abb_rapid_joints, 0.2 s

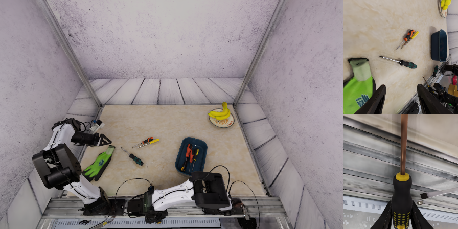R joints 94 111 72 -52 -6 76, -35 31 15, -9 -3 -100, 29 -96 1, 26. L joints 27 98 77 -77 42 40, 299 334 158, 22 -64 -74, -25 -77 59, 51. Camera -131 -44 889, 66 0 -75, 0 -100 -1
T_ROB_R: MoveAbsJ [94.2,111.4,71.8,-52.4,-5.7,76.4], vmax, fine, tool0;
T_ROB_R: g_MoveTo 25.6;
T_ROB_L: MoveAbsJ [26.9,97.5,77.0,-77.4,41.6,40.3], vmax, fine, tool0;
T_ROB_L: g_MoveTo 50.8;

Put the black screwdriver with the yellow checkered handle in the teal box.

T_ROB_R: MoveAbsJ [92.8,106.1,77.9,-65.0,-5.2,76.7], vmax, fine, tool0;
T_ROB_R: g_MoveTo 0.0;
